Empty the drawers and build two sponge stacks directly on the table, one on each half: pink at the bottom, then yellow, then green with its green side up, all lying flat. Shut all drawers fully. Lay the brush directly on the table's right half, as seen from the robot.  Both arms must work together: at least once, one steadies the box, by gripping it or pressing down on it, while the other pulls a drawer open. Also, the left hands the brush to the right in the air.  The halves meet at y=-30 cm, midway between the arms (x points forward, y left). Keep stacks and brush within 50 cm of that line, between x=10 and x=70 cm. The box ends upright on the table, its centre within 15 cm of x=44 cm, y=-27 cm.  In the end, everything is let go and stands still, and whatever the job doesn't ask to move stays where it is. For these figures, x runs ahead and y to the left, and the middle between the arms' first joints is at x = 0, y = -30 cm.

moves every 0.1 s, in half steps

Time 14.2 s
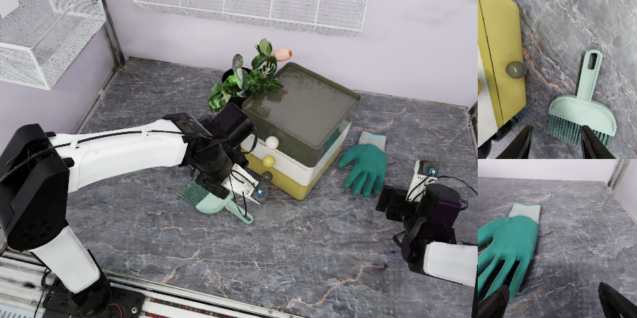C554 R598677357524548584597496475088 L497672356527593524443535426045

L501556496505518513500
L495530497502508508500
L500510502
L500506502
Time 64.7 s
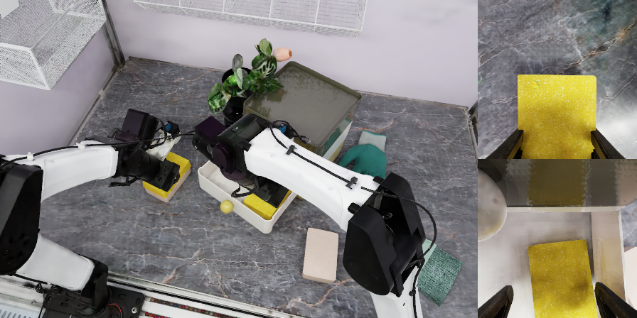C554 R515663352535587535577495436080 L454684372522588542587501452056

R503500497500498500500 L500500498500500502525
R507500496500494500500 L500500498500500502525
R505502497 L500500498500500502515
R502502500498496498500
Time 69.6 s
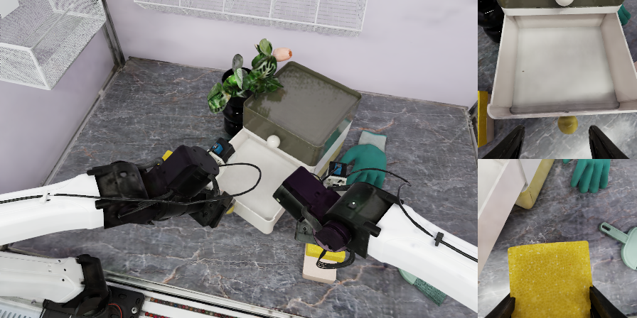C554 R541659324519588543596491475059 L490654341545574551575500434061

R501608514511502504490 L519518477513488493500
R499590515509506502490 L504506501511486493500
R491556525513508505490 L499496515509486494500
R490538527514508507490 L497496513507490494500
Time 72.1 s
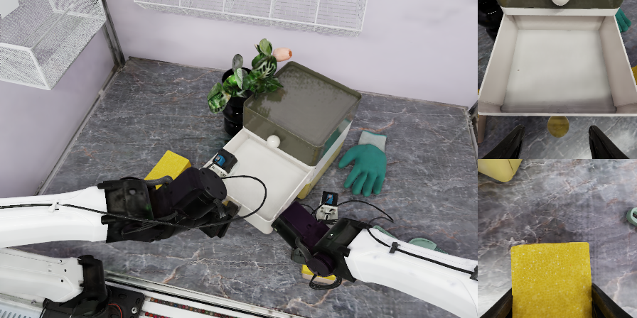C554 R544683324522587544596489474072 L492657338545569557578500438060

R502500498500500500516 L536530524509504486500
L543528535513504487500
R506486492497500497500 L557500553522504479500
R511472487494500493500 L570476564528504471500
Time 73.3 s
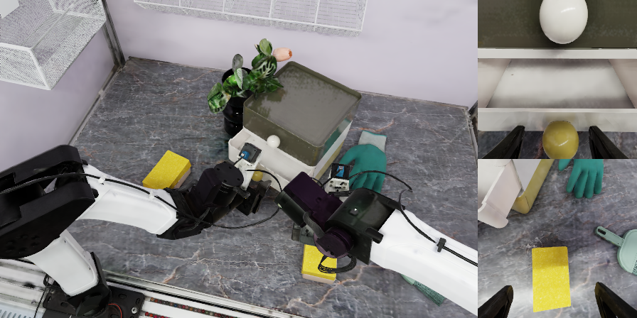C554 R543656324522585548596490475080 L511669362555543572579502438060

R507394484514496499500 L562470564512504489500
R512394481516496498500 L555464559509502488500
R511398483517496504500 L544470547508502490500
R505400487520496508500 L538478542506502492500
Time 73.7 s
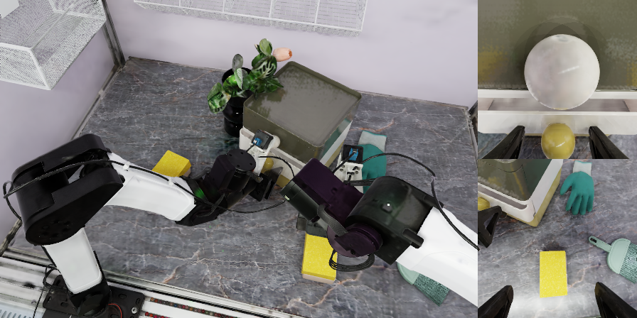C554 R542641323519581556597494476080 L517667369556540573579501438060

R504434491514498507500 L529482530507502494500
R505466493507498503500 L519486522505502495500
R506494492 L514488515505502495500
R503498493 L513488513505502495500
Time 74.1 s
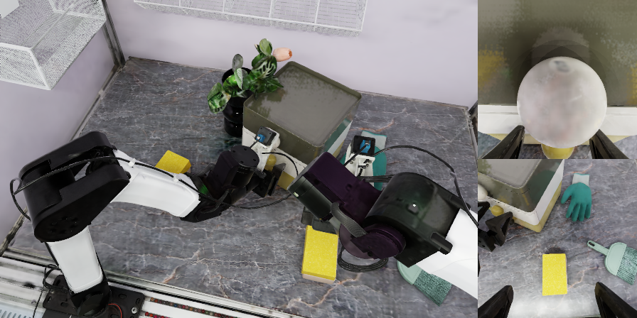C554 R542633323516578560597498477080 L519666371556539573579501439060

R501498496 L514488515505502495500
R500498498 L513488513505502497500
L487500489497502505500
L461510464491500514500
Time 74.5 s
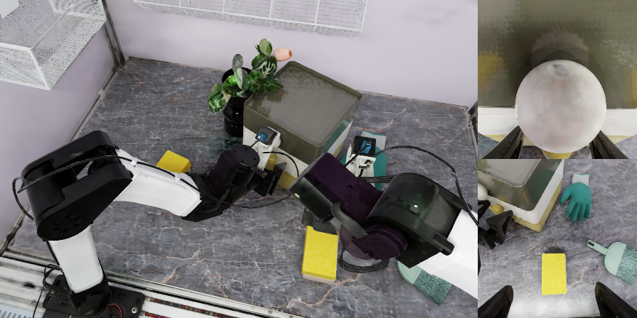C554 R543633322516578560597498477080 L519666371557539573579501438060

L455490455486500520500
L457470455483502522500
L479436472485500514500
L496418484488500509500
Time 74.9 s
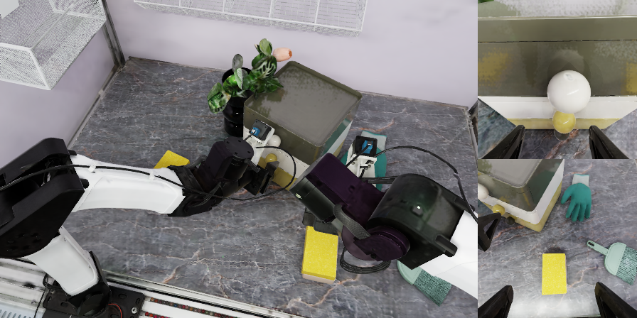C554 R543633322516578560597498477080 L514660368555544571578503438060

L509428496491500504500
L513446501492502502500
L513482505491502504500
L515500511491500506500
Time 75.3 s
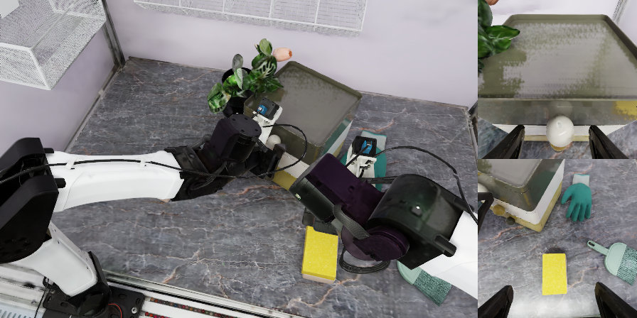C554 R542633322516578560597498477080 L518646370556543571578501438060

L510510506491500506500
L502520502491500506500
L495520497493500506500
L496514499495500503500
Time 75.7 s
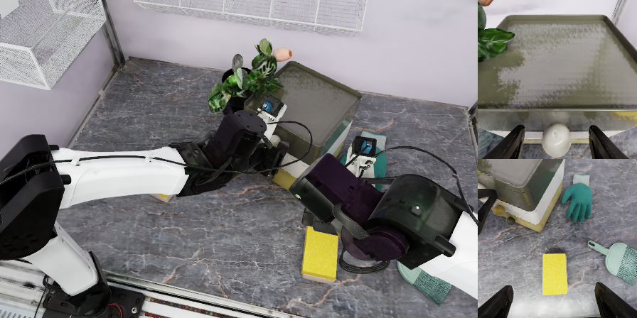C554 R542633322515578561597498477080 L519647371556545570578501437060

L496514499495498503500
L496514499495498503500
L496512499495498503500
L498508498
hold
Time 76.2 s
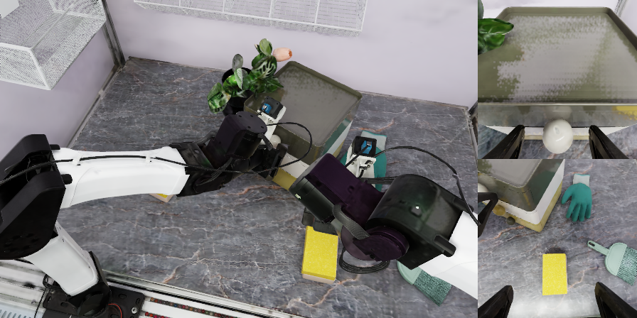C554 R542633322515578561597498477080 L518648370554547569578501438060

hold
L502496502
L502496502
hold
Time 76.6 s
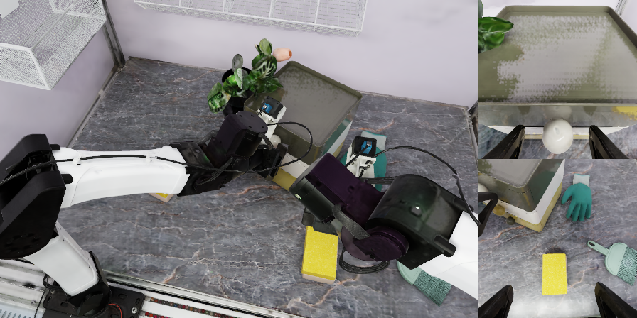C554 R542633322515578561597498477080 L518648370554548569578501438060

hold
hold
L502498502502502500460
L505498505502502500460
L505498505502500500460
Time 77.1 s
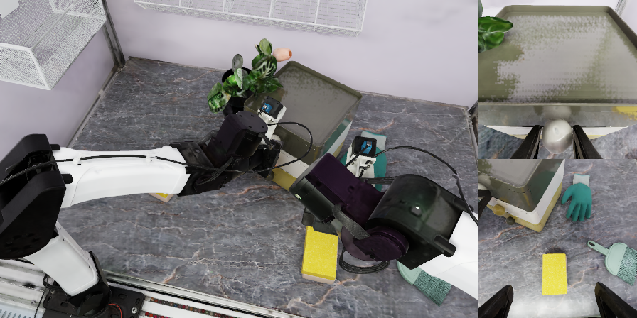C554 R542633322515578561597498477080 L518648370554548569578501438029

L503498505502500500472
L503498505502500500472
L503498503502500500472
L487504487498500502490
L470508468497500505490
L451516446492498508490
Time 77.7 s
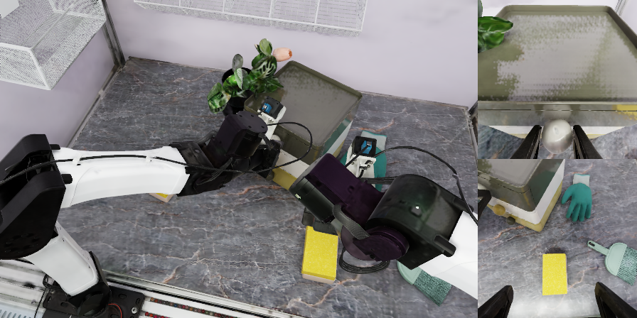C554 R542633322516578561597498477080 L518648370554548569578501438029

L432522427487498513490
L420522420483496516490
L417524414482496519490
L414524411482494519490
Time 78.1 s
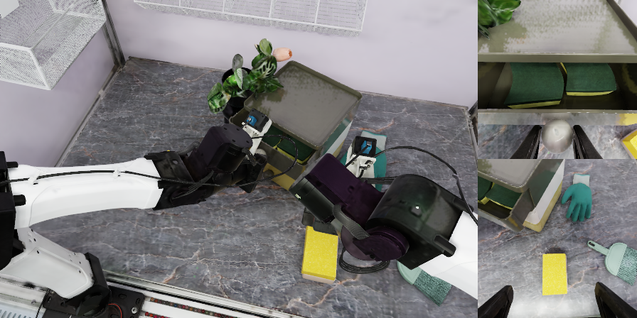C554 R542633322516578561597498477080 L509649359553553566578501437029

L412524411482494521490
L415520415484494518490
L418516418486496518490
L432508429489498513490
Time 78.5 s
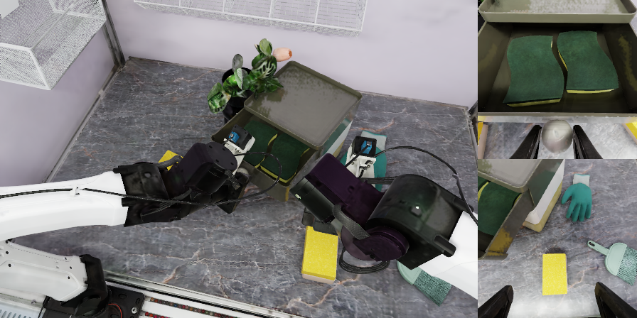C554 R542633322516578561597498477080 L500649348550560563578501437029

L447498440493500506490
L464500461
L476504475
L484506485
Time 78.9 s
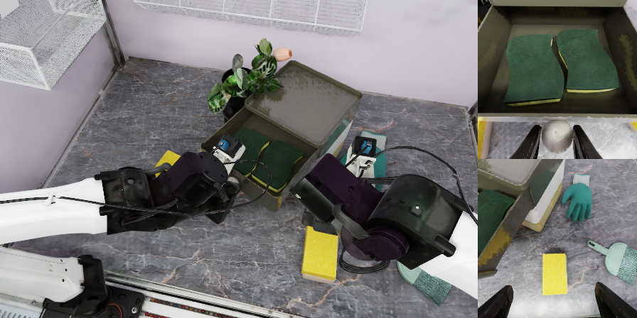C554 R542633322516578561597498477080 L496648342549563561578501437029

L487506489
L487504489
L487502489
L490502492
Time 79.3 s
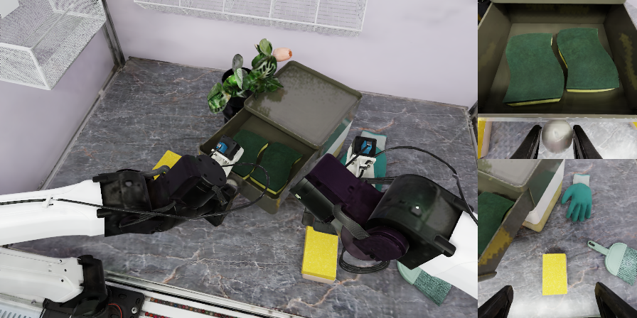C554 R542633322516578561597498477080 L495648341548563561578501437029

L493500495
hold
hold
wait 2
L500498502502498500540
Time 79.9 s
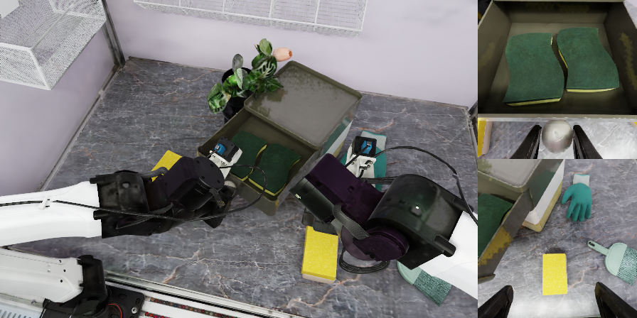C554 R542633322516578561597498477080 L494648340548563561578501437032

L500498502502498500540
L486470493503498503538
L474444485504500507508
L477424489495498513500
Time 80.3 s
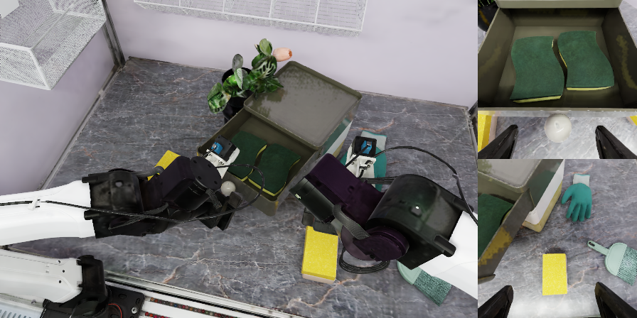C554 R542633322516578561597498477080 L492643339548562561578502437073

L484420500486494518500
L502456534466482530500
L516500560450474542500
L530528585447472537500
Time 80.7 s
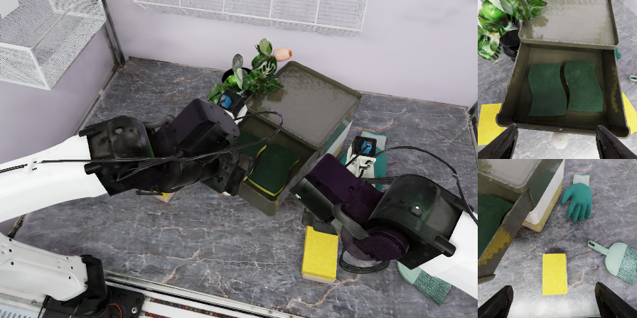C554 R542633322516578561597498477080 L495628345541569560583500444074

L540540587450476526500
L526544562464484512500
L520536543478492503500
L509548521486498501500
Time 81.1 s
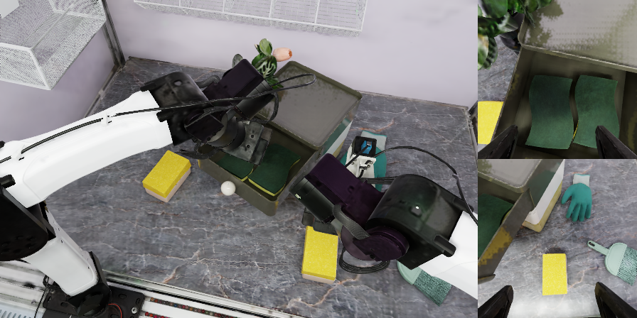C554 R542633322516578561597498477080 L501634359526582551589499455074

L506558515488500503500
L501574512489500505500
L494582510488500509500
L497562507491502506500
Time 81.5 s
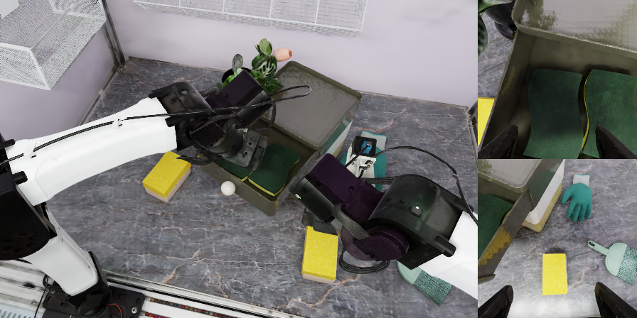C554 R542633322516578561597498477080 L499643360523585548590500456074

L504536507494502501500
L508520508
L508516508
L503518505
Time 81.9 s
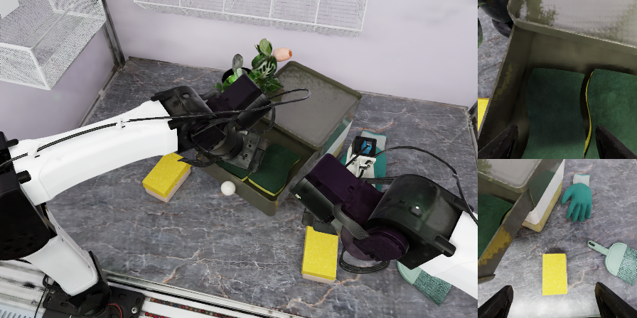C554 R542633322516578561597498477080 L500644360524584548590499456074

L503518505495502503500
L501518504495502503500
L502516502497502503500
L502508500
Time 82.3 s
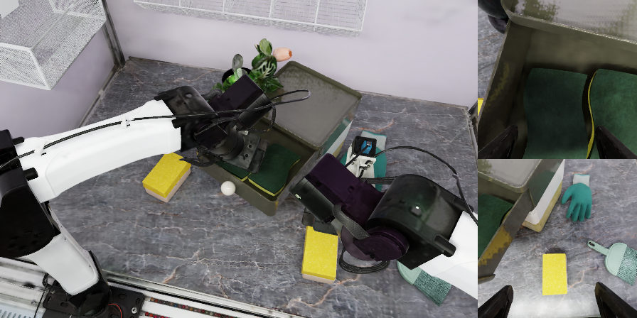C554 R542633322516578561597498477080 L500646361523586546590499456074

hold
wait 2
L498502500498498502500
L495504503498494502500
L495508503498494502500
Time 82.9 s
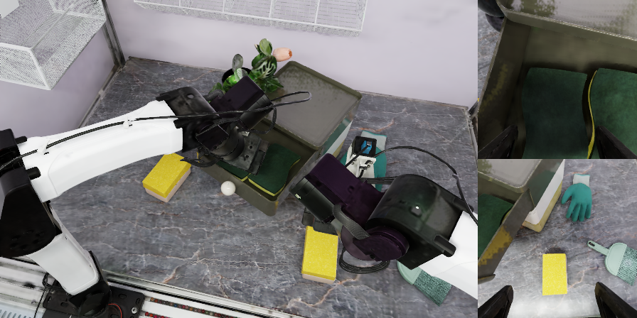C554 R542633322516578561597498477080 L500647361523586545590499456074

L495510503499494504500
L495512505497494505500
L495516505497494505500
L495518505497494505500
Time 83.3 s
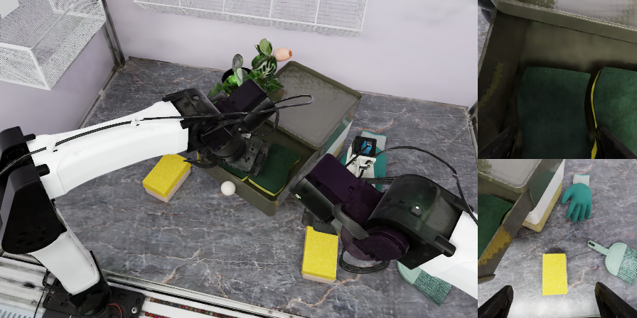C554 R542633322516578561597498477080 L500649361521587544590501456074

L495516505497494505500
L495514505497494505500
L495514505497494505500
L495506503498494502500
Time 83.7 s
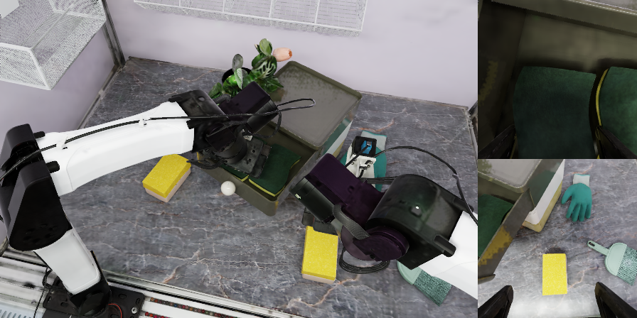C554 R542633322516578561597498477080 L501652361519588543590502456074

L494500501
L494498501
L494498501
L494498501
L494498501
L494498501
L494498501
